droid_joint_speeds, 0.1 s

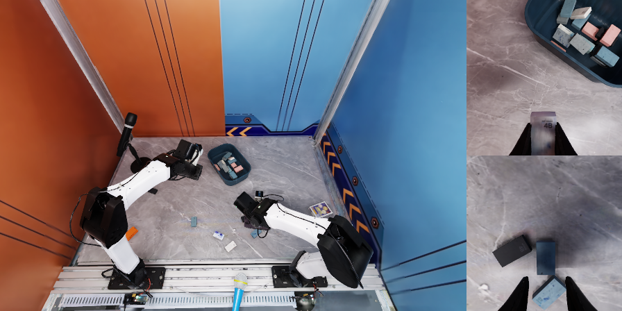R joints 46 79 43 -44 14 52, 200 -158 47, 30 -5 -95, -14 -99 1, 39. L joints -27 101 81 -39 -2 -5, 399 108 138, 48 -19 -86, -37 -93 0, 23. Camera -126 -61 874, 64 0 -76, -1 -100 -1

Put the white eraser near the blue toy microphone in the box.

[0.01, 0.01, 0.02, 0.00, 0.00, 0.00, 0.58, -0.02, 0.89, 1.11, 0.01, 0.06, 0.06, 0.88]
